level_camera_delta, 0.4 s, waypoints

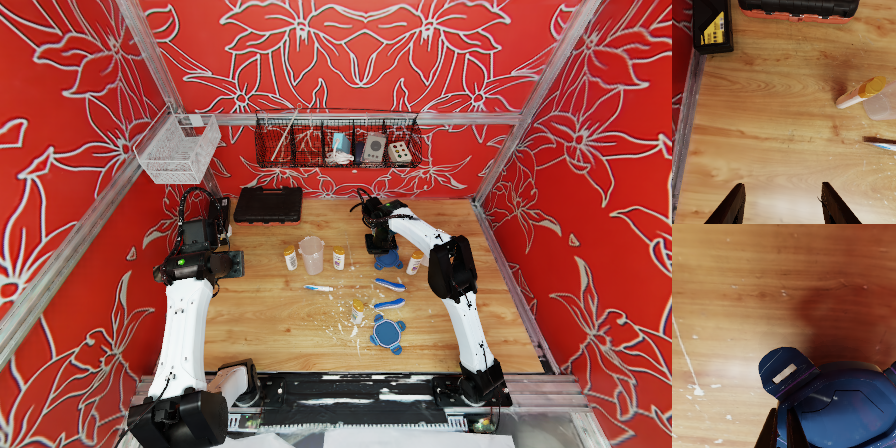R 147 821 549, -4 100 6, 100 3 7, 8. L -289 644 400, -6 83 55, 100 1 10, 51. Camera 873, 0 76 65, 100 0 0

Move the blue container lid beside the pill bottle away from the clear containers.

R520340510530515516494 L500500500500500499501
